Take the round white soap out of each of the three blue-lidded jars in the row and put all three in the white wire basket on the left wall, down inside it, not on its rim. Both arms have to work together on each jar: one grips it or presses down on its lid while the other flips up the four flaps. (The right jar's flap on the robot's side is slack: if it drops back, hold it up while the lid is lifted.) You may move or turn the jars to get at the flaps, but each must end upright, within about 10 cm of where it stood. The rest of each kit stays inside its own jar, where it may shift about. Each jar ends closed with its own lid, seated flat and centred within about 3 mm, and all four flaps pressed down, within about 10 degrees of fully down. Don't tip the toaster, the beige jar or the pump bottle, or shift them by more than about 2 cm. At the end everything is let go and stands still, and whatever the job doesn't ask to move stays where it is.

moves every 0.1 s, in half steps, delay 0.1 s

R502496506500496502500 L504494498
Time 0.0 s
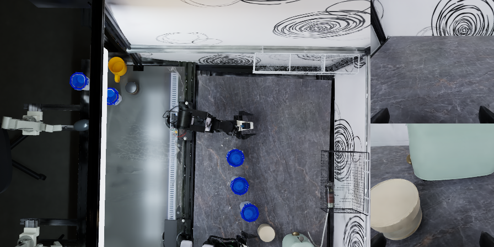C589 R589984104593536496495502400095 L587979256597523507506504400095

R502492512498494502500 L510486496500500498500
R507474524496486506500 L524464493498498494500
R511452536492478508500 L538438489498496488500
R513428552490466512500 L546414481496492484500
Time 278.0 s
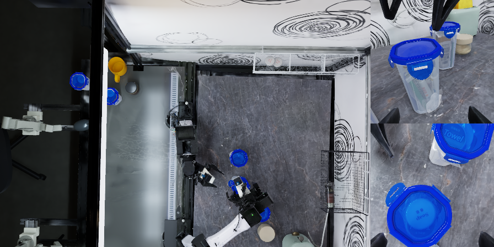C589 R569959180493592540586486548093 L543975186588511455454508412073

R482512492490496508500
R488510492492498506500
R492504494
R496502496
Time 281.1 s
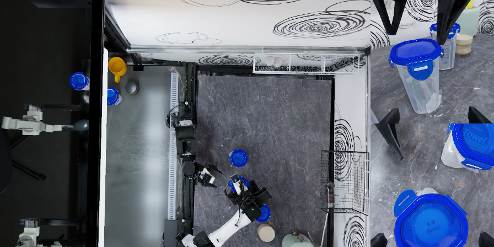C589 R566963181486593533585494552093 L543975186588511455454507412073

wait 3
R498502500
R500504500
R500510500500500502500
R502512502498500502500
R504514502
R504514504498500504500
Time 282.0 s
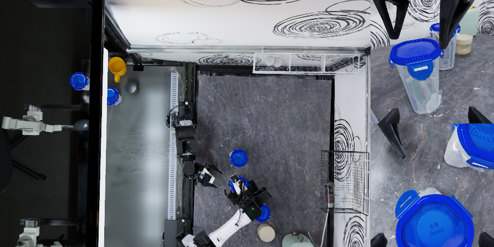C589 R565965180485594532585496552093 L543975186588511455454507412073

R504512504 L510500498498498500500
R504510504 L520500495498494500500
R504506504500500502500 L532500491496490500500
R502504502 L540504489498488500500
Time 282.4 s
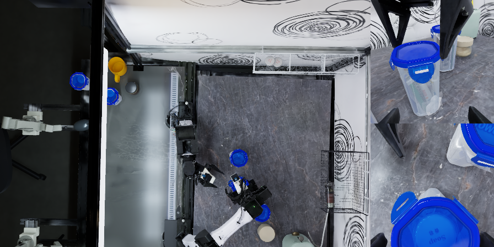C589 R565968180483594530585499552093 L545974186589510456455505411073

R504504502 L536510491502490500500
R502500502 L530512493502492500500
L524512493502494500500
R502500502 L518514494
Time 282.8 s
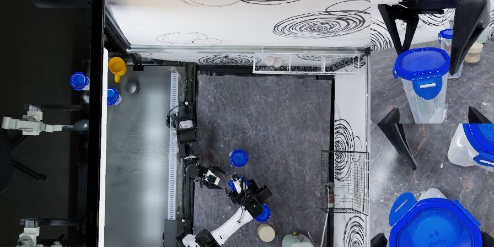C589 R565969180482594530585500552093 L550973185592509462462503408073

L516512494504496500500
R504500502 L518512494
R502500502500500500500 L520512493504496500500
R502500502 L520514495506496502500
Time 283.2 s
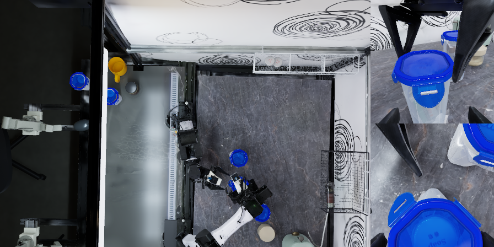C589 R565969181482594530585499552093 L553973184593508464464502407073

L512514496506498502500
L506514496506500502500
R502496502 L504518498508502502500
R502496502 L504518498508502502500
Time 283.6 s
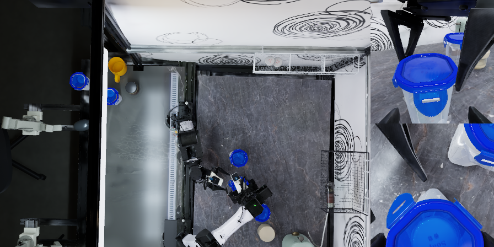C589 R566970181482594530585500552093 L554972184594508465465501406073

R502496502 L504518498508502502500
R500496502 L504518498508500502500
L502518498508500502500
L500514498506502502500
L500506498
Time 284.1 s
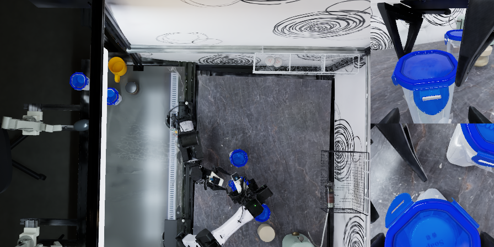C589 R566969181482594530585500552093 L554974184594509466466504406073

hold
hold
hold
hold
